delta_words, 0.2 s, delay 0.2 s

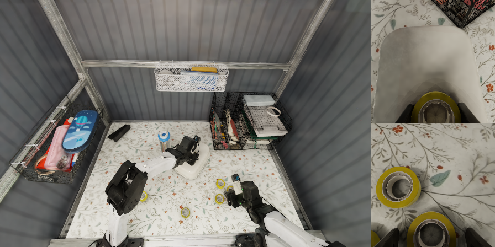R 264 854 287, -21 76 62, 95 0 32, 73. L 56 785 467, 39 77 51, 80 0 -60, 48. Camera 871, 1 74 67, 100 -2 0

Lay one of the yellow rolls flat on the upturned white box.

R down 6 near 1 tipnear 1 tipright 1 close 15 L left 1 down 6 near 1 tipaway 0 open 25
